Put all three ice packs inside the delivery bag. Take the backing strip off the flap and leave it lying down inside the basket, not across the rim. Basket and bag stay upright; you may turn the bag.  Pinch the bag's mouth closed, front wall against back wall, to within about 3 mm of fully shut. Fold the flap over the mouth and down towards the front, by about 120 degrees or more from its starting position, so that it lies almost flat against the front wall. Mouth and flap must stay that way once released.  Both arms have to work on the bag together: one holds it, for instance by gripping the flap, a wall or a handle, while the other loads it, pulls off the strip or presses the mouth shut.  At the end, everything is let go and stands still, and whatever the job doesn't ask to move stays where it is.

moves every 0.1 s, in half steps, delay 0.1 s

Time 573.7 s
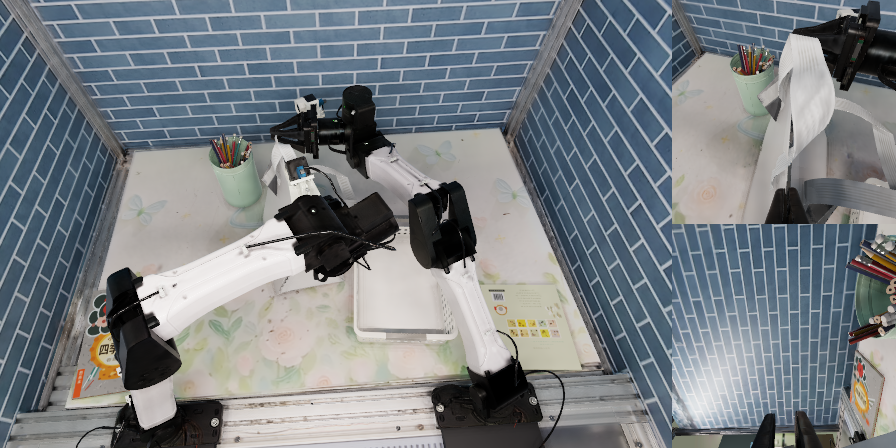C556 R464651409400498496498600498012 L483646355466547581592500539002

hold
hold
hold
R508500504498498500500
R516502511496496498500
R521500515496496498500
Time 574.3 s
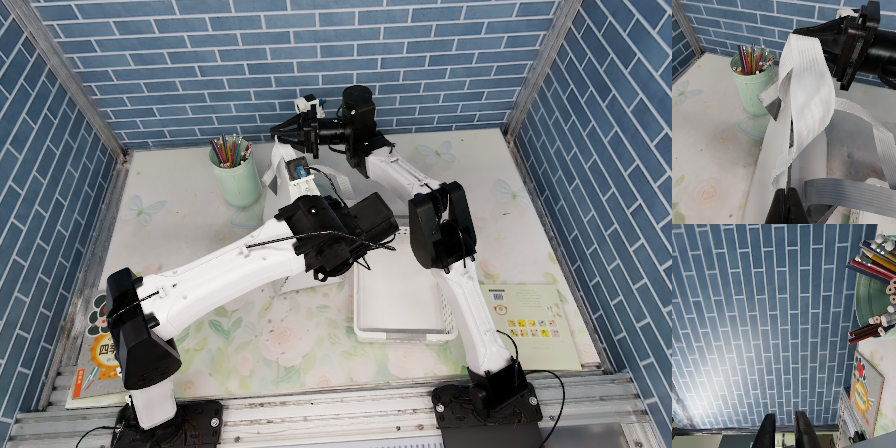C556 R464651409400498495498600498012 L483646355466547581592500539002

R525500519496496500500
R535498526
R541496530496500500500
R537496528
R527500519
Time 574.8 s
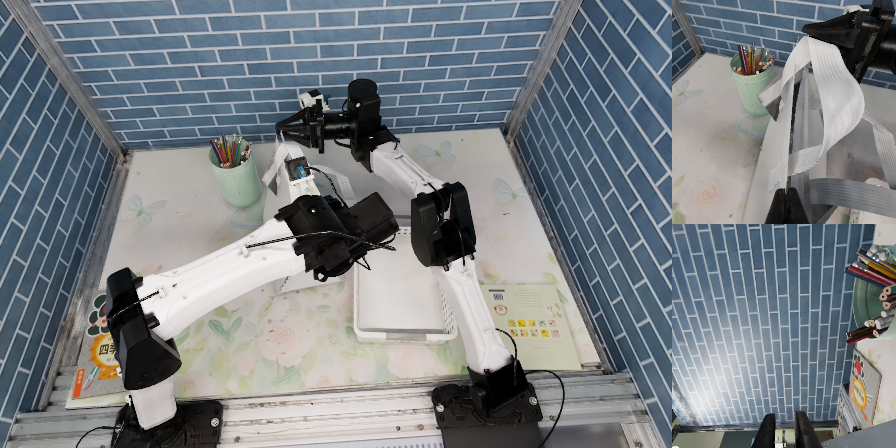C556 R468650412400498495498600497012 L483646355466547581592500539002

R516508509496498500500
R512510509
R512510509498498500500
R516506511
R517506513500500502500
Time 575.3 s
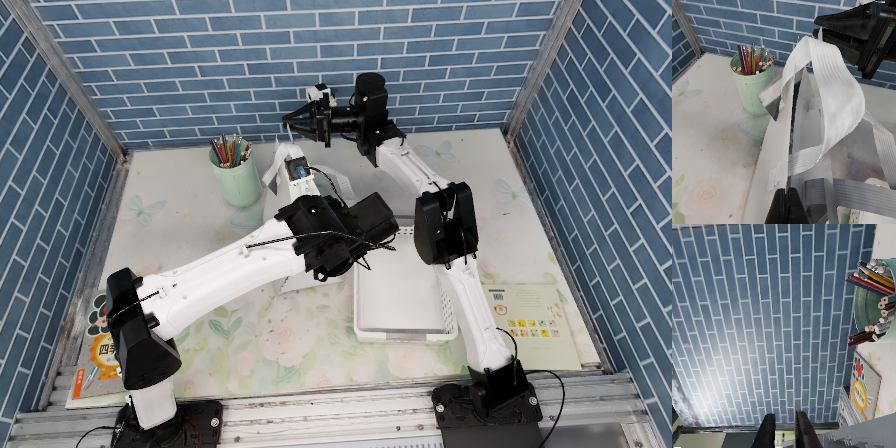C556 R471648414400498496498600498012 L483646355466547581592500539002

R516506511
R510508506
R506508504
R504508502
R504510502
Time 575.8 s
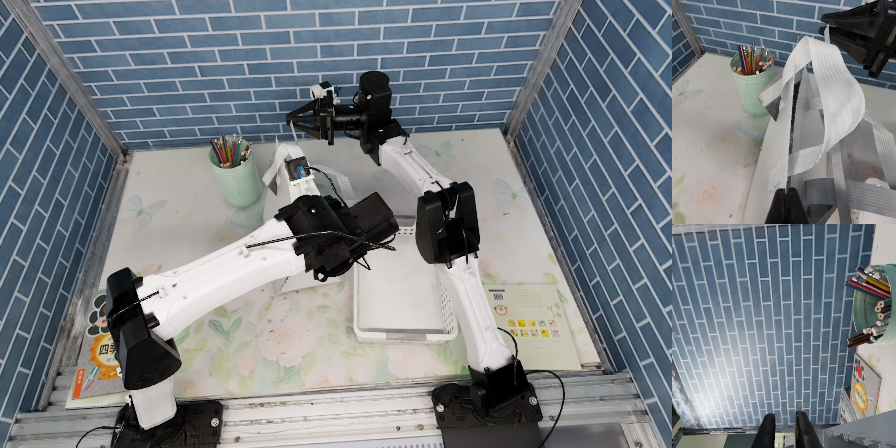C556 R473648415400498497498600497012 L483646355466547581592500539002

R504508502
R504508502
R504504502
R504496500
R502494500
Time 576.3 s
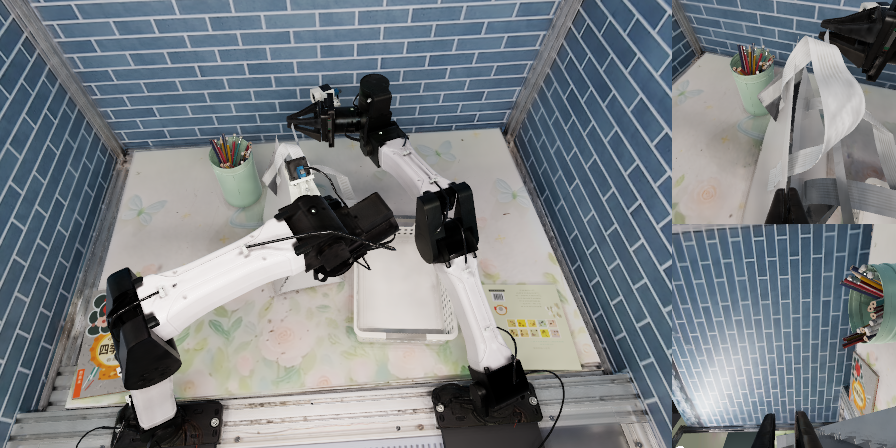C556 R473650416400497496498600497012 L483646355466547581592500539002

R500494498
R498494498
hold
hold
R525508485498504490500 L500500500500500500506
R549518472499508482500
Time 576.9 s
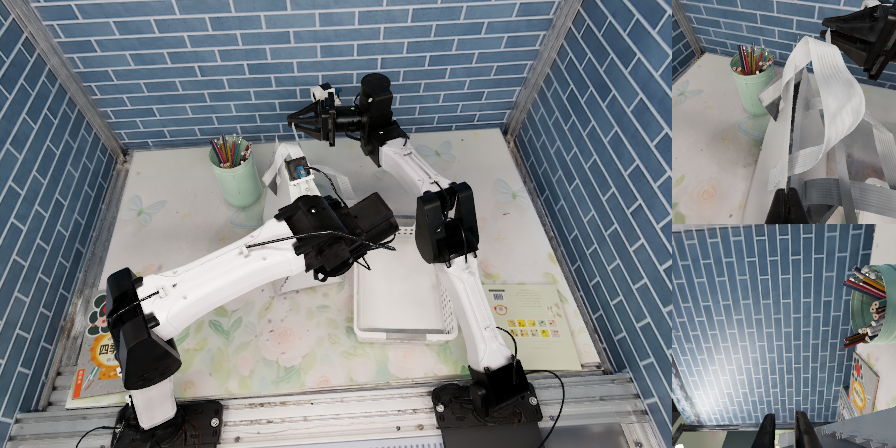C556 R473649416400497496497600498012 L483646355466547581592500539002

R572522459497512474500
R566490463507510480500
R568472459513510481500
R568478451511510478500
R575498441501512474500
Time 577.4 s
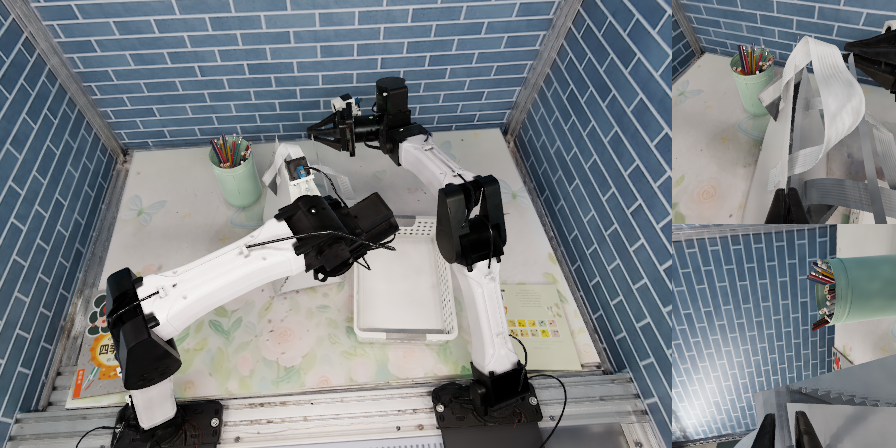C556 R485654411400510502510599495012 L483646355466547581592500539002

R560502451501510478500
R564502451501510476500 L500500500500500500526
R569506447501510472500 L500500500500500500526
R579510438498512468500 L500500500500500500516
R563502447499510476500
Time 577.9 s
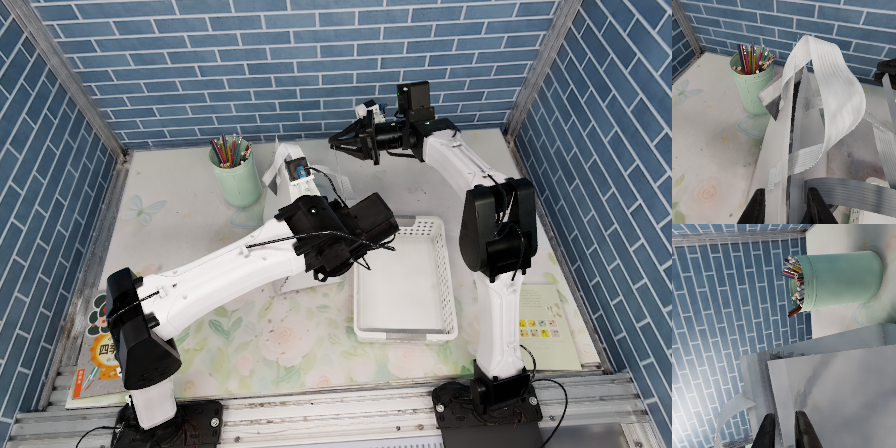C556 R497655404403524509523597493012 L483646355466547581592501539027

R565502445499510474500 L512502501494510498500
R567508443499510470500 L524506499488520495500
R571514439498512468500 L532506500484526493500
R581514438498514464500 L532498500490522490500
R585514436498516460500 L530490501497516488500
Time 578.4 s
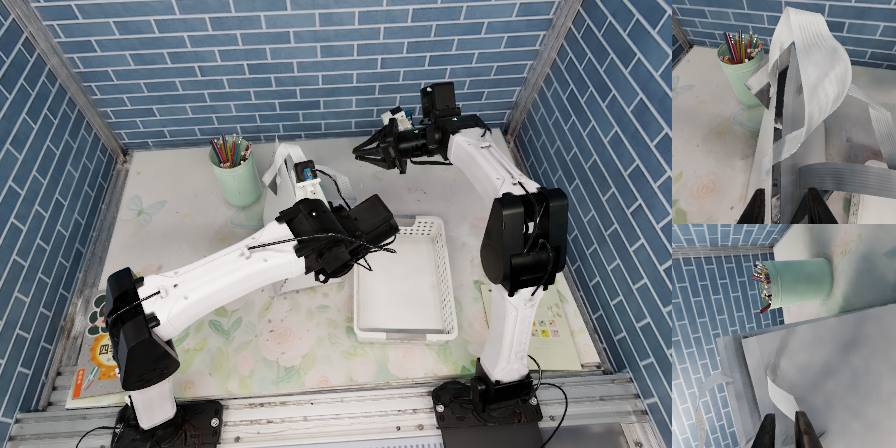C556 R510656397409539517538592491012 L486650355471552580595504532027

R571514443498514466500 L524488503500510490500
R573520443498516464500 L528496505502508492500
R577528442498520462500 L530502507502506492500
R564526449498518468500 L528502509502504494500
R568526449500520466500 L528512509
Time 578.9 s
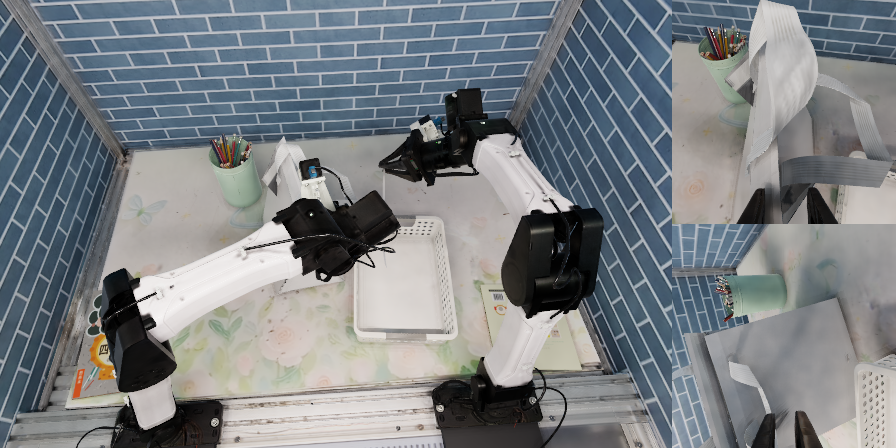C556 R524659390422556527554583485012 L489650355477555580596501527027

R570530451500522464500 L530520509500502500500
R560530455499518470500 L528518509
R564534455498522466500 L522510507
R568540455498524462500 L518498507
R558534461498518468500 L516492507502502494500
